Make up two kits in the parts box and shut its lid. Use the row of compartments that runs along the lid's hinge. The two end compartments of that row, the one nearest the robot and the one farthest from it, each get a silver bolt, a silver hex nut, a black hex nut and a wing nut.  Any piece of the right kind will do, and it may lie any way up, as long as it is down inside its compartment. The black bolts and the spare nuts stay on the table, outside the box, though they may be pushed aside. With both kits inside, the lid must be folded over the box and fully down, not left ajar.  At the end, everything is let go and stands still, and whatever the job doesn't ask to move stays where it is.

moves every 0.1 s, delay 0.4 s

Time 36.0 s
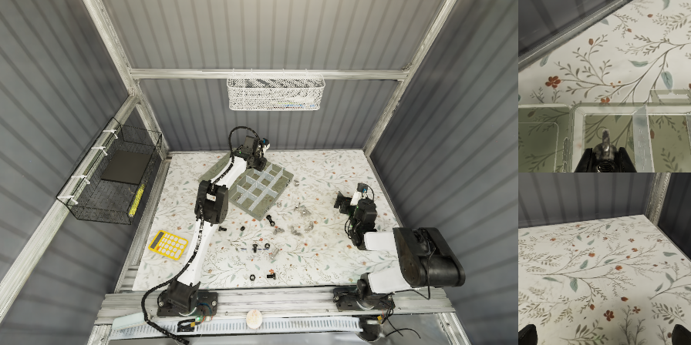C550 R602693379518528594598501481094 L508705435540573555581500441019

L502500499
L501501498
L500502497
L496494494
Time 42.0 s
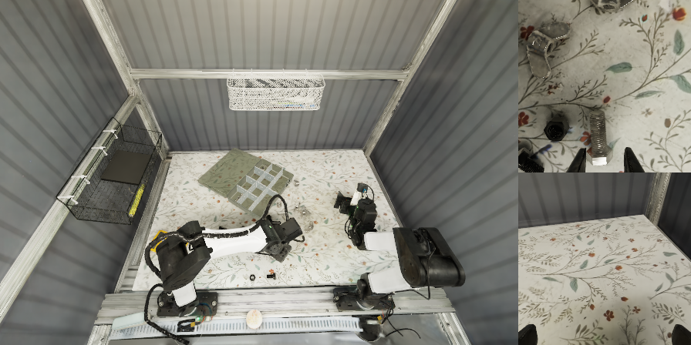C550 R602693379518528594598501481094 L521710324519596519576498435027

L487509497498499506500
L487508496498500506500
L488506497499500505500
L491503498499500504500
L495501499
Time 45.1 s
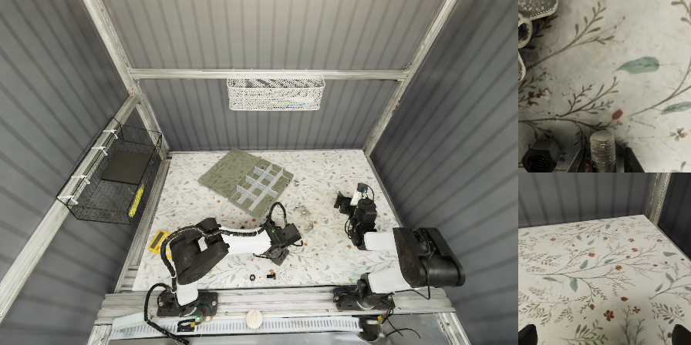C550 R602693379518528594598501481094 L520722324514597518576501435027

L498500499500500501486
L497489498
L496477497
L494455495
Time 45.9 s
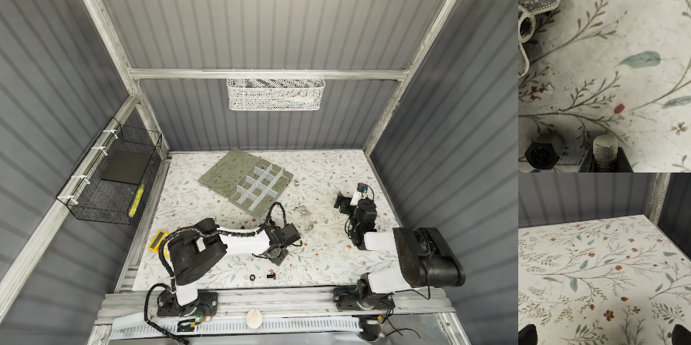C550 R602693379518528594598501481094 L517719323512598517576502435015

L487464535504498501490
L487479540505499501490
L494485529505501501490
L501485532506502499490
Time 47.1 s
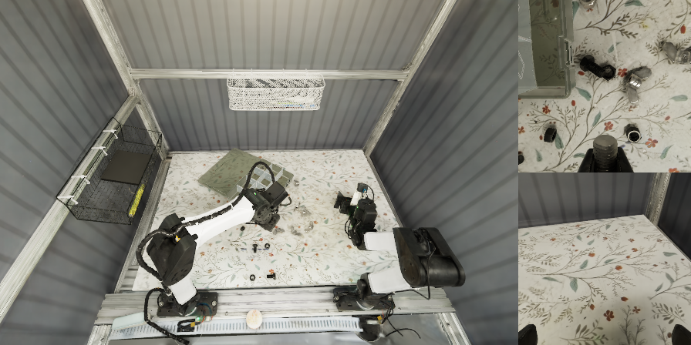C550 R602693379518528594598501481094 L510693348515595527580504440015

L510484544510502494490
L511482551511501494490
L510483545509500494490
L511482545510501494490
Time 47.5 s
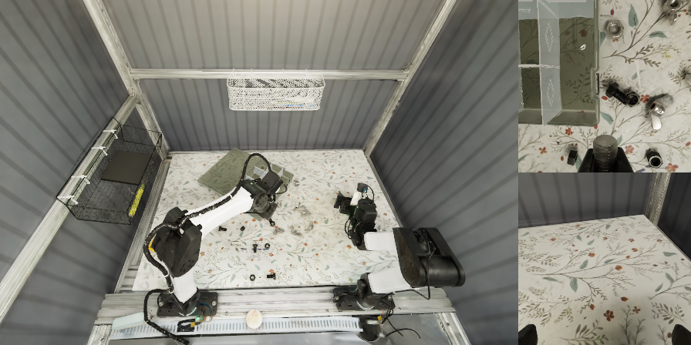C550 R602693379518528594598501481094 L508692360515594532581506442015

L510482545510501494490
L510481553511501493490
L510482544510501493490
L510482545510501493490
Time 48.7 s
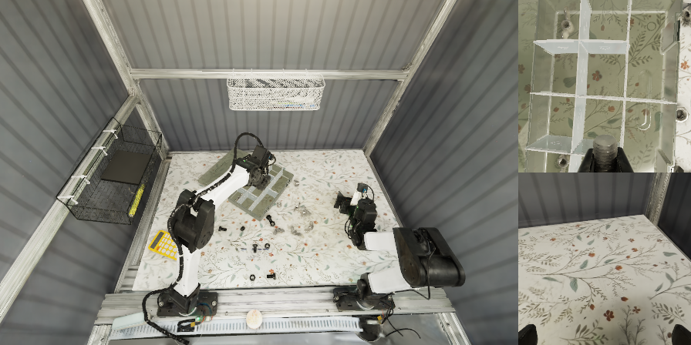C550 R602693379518528594598501481094 L504690394518587546584511447015

L508479545511501494490
L509478549511501494490
L506482540509501495490
L506486534508501495490
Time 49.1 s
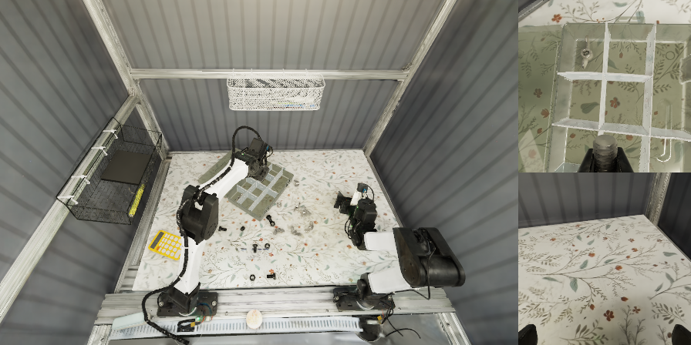C550 R602693379518528594598501481094 L503689406519584550585512448015

L507488527507502496490
L508488525507502496490
L508488523506502496490
L507487521506501496490
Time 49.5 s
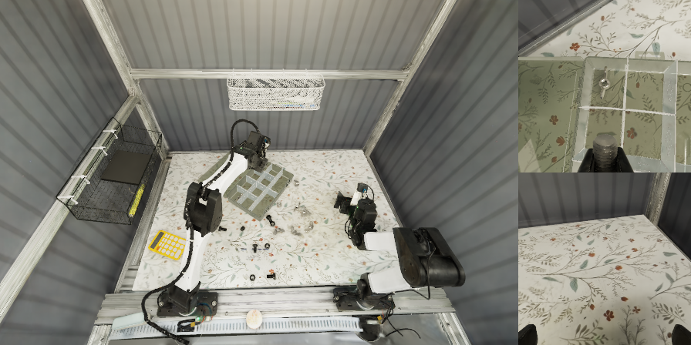C550 R602693379518528594598501481094 L502687419520580556586513450015

L507487518506501496490
L508489515505501496490
L509491513505502496490
L510493513505502496490
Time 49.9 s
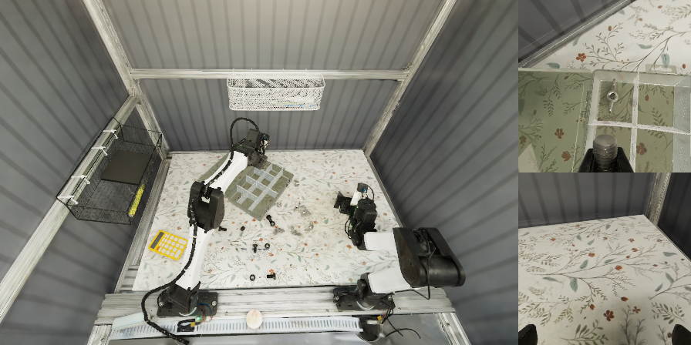C550 R602693379518528594598501481094 L502688424521579558586513451015

L509493512505502497490
L509490512506502497490
L509487512506501496490
L509483512507501496490
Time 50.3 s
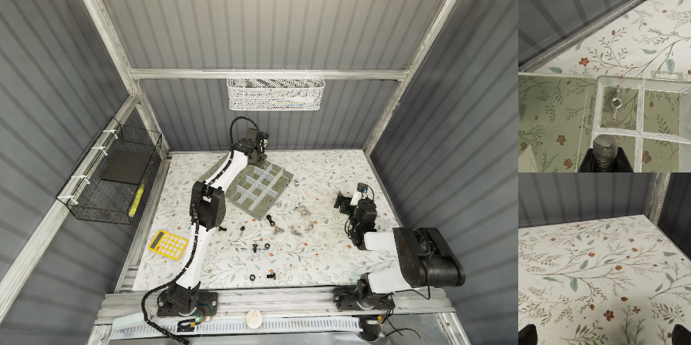C550 R602693379518528594598501481094 L502690426521579558586513451015

L509483512507501496490
L509483512507501496490
L509483512507501496490
L508484511506501496490
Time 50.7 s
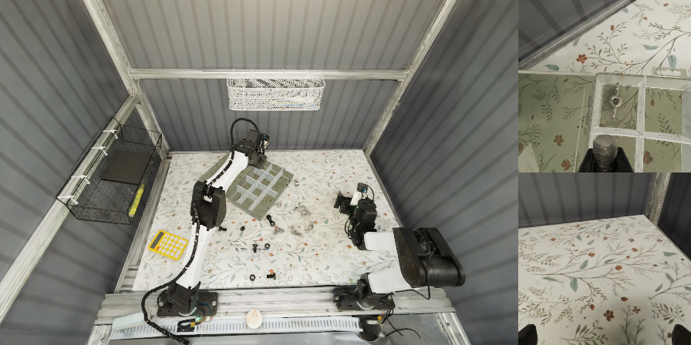C550 R602693379518528594598501481094 L502692426521580557586513450015

L507489508505501497490
L505494504503501498490
L503499501
L501501499
L501502499
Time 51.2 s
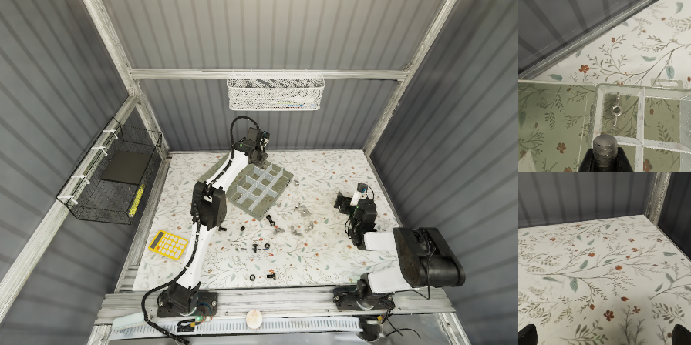C550 R602693379518528594598501481094 L504688429523576561586513451015

L500503498
L500503498
L500503498
L500503498
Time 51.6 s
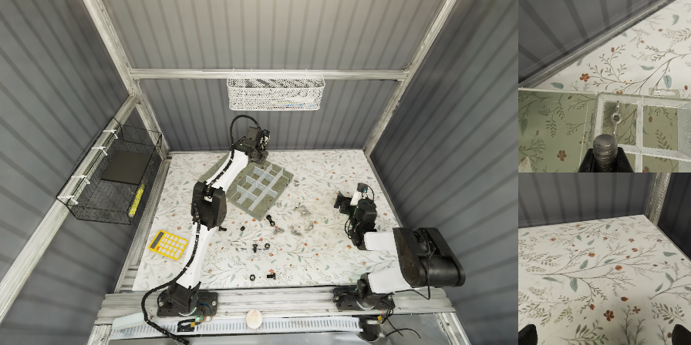C550 R602693379518528594598501481094 L504687429525575562586513451015

L500503498
L500503498
L499502499
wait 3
L501510504
L501522509
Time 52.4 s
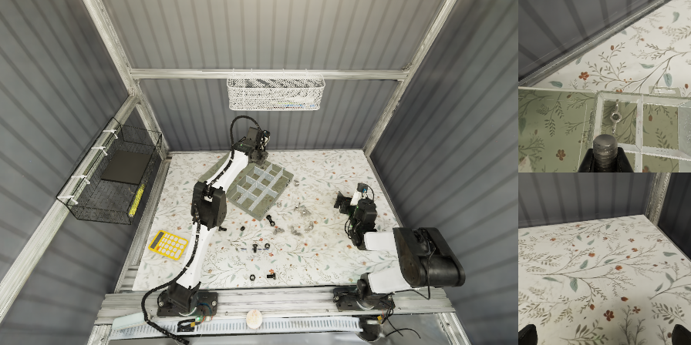C550 R602693379518528594598501481094 L504688429524575561586513450015

L503534513
L504546516
L504549516
L504545517
L504531516
L503522515
L501511512
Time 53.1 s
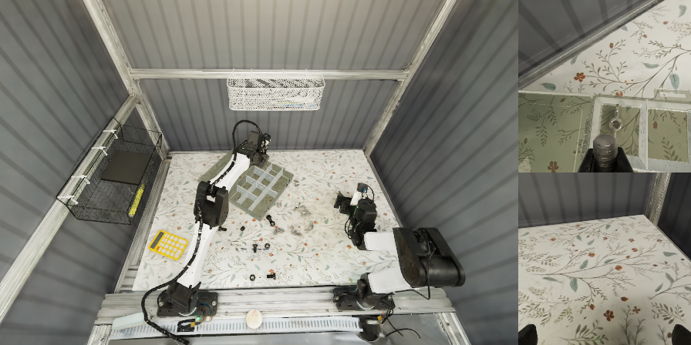C550 R602693379518528594598501481094 L506700432524576560586513450015

L499500509
L498495506
L498495506
L498495506
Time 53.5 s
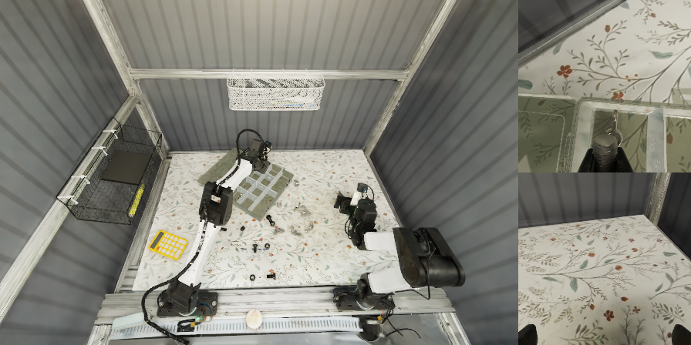C550 R602693379518528594598501481094 L507710435524576560585513450015

L498495506
L498495505501499499514
L498498503501499500509
L498500501500499500508
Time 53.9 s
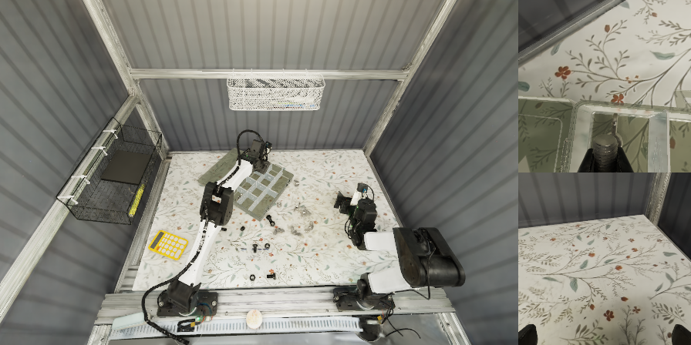C550 R602693379518528594598501481094 L507710436524576560585513450015

L499504498
L499505498
L499504498
L498496495
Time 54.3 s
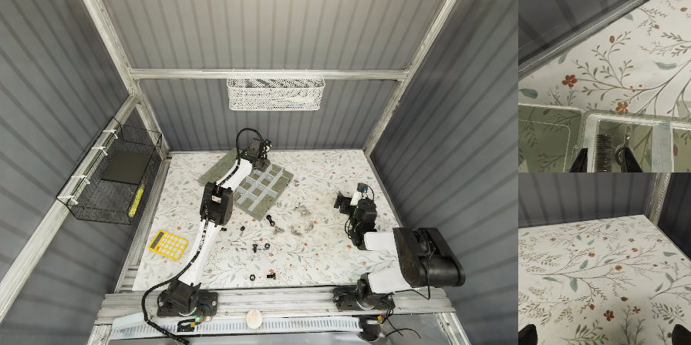C550 R602693379518528594598501481094 L507708437525574562586513450025

L497488492
L495475487
L493463483
L495447477
L498434475501501499500
L508443467500502499500
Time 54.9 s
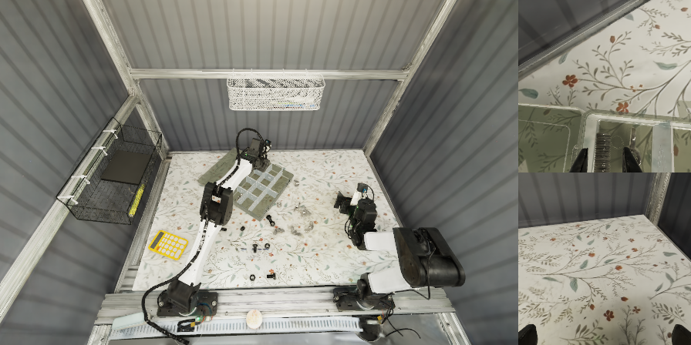C550 R602693379518528594598501481094 L507710437524575561586513450025

L517461460498504500500
L524482452494505502500
L530494450492505502505
L529496452493505502505
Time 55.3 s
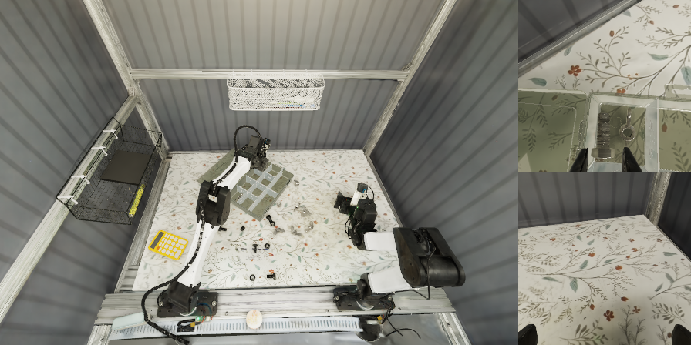C550 R602693379518528594598501481094 L505697432524575561586513450025

L525493454494504502500
L514487467497502501500
L514484468497502501500
L516485465497502501500
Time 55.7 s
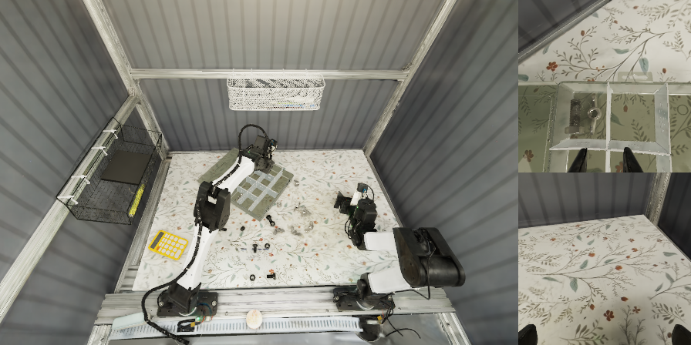C550 R602693379518528594598501481094 L515697419527580554582511443028

L519489459495503502500
L514489466496502501500
L517489464496502501506
L516490462496502501506
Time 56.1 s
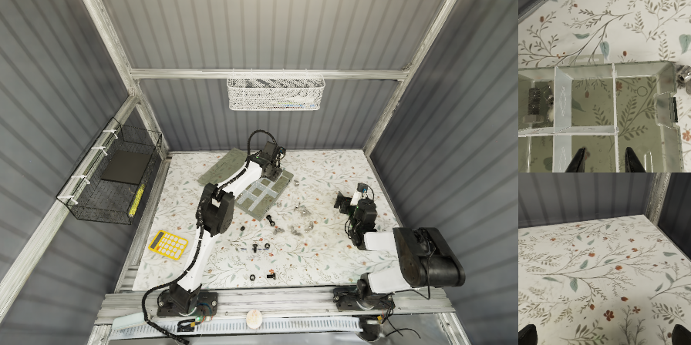C550 R602693379518528594598501481094 L521698411529582549579509439029

L518491457495503502500
L512488466496502502500
L515488464496502502500
L514490463496502502500
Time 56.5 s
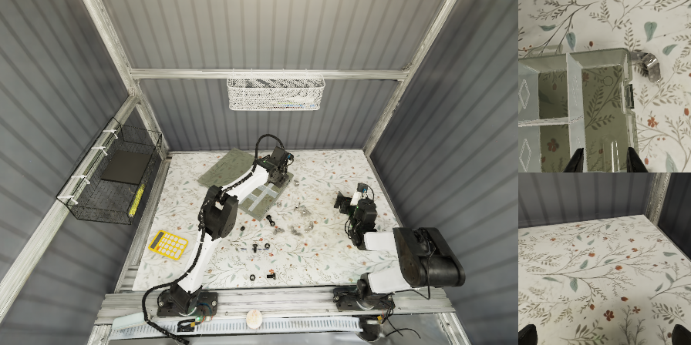C550 R602693379518528594598501481094 L528700401530585544576507435034

L517491458495502502500
L511489466496501502500
L513490464496502502507
L513490463495502502507
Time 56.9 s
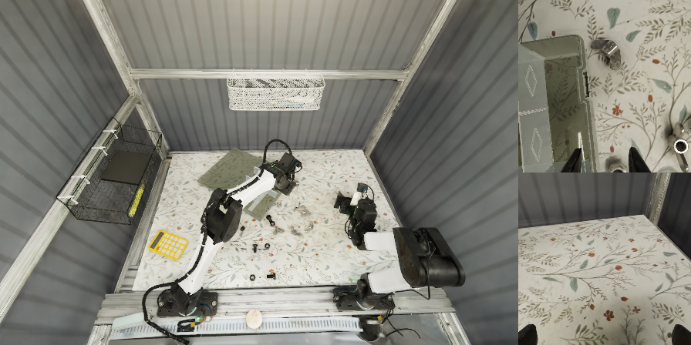C550 R602693379518528594598501481094 L535701392530587539573506432034

L516491459495503502500
L511490467496502502500
L514493466496502502500
L514497467495502502500
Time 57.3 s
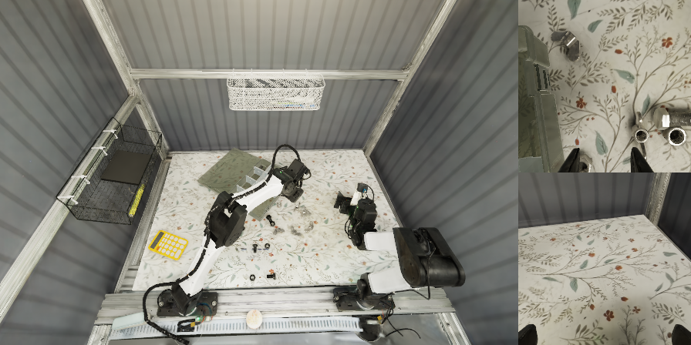C550 R602693379518528594598501481094 L542702383531589534570504428040

L516499467495502502500
L512499474496502502500
L509508482496501502500
L503517489496500503500
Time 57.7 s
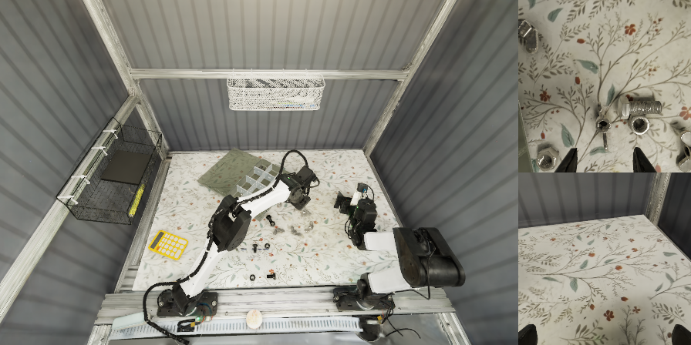C550 R602693379518528594598501481094 L548703373531590530567502426040

L501522492497499503500
L501521494497499503500
L501518495
L500517495
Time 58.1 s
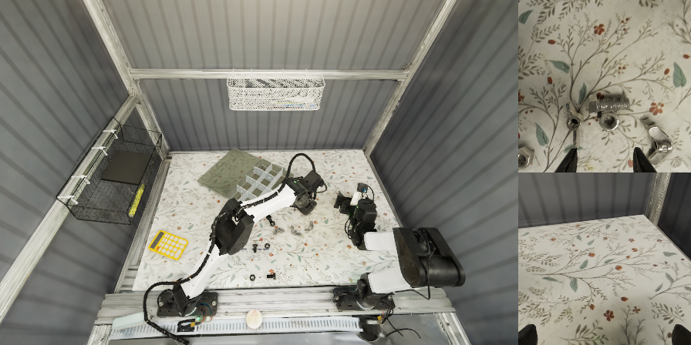C550 R602693379518528594598501481094 L553703368532591528565501424040

L500516495
L499517495
L499518495
L498518494498500502500
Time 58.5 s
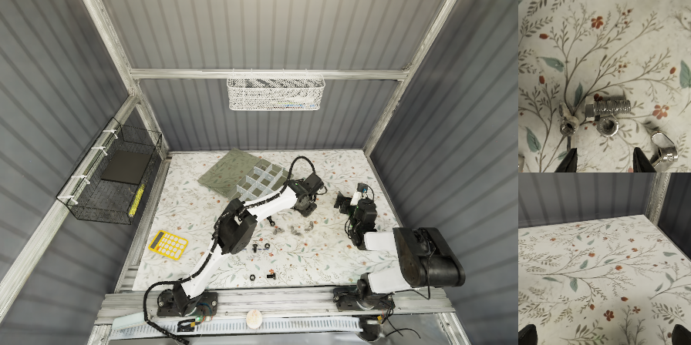C550 R602693379518528594598501481094 L553707369531591527565500424040

L497517493497500502500
L496515493497500503500
L497512493498500503500
L497511493498500503500
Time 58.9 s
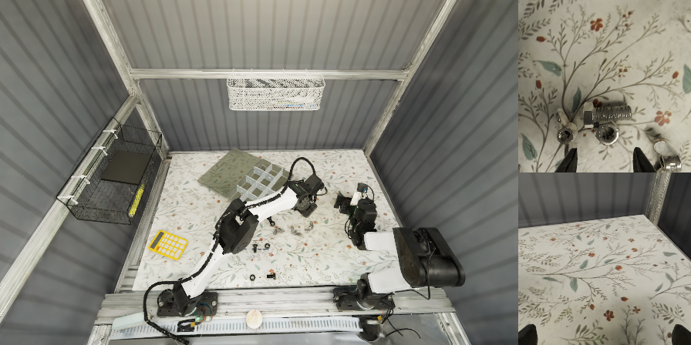C550 R602693379518528594598501481094 L554709369532591528565500424040

L497510493498500502500
L496510493497500502500
L496509493498500502500
L498506495
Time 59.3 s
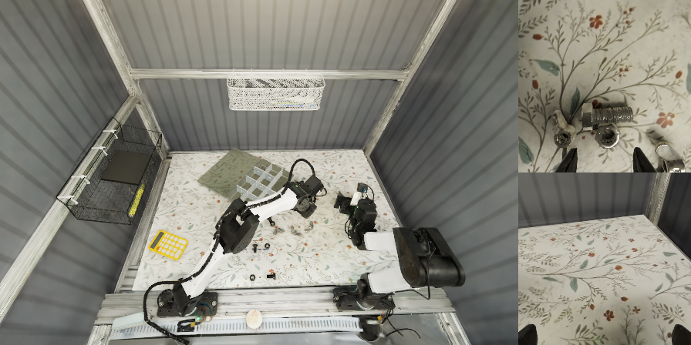C550 R602693379518528594598501481094 L554710369532591528565500424040

L499503496
L501500497
hold
hold
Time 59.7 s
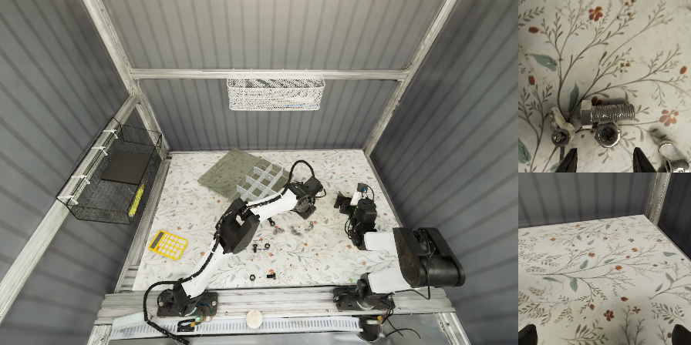C550 R602693379518528594598501481094 L553713368530592526565500424040

hold
hold
hold
hold
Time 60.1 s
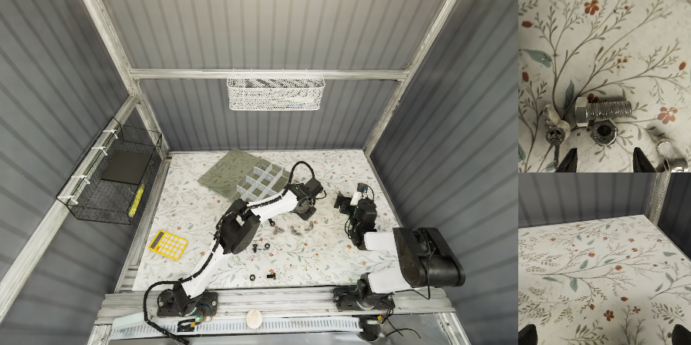C550 R602693379518528594598501481094 L553713367530592526565500424040

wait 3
L501505501
L501511502
L502515502
L502516503
L502516503
L502515503
L502515503
L502514503
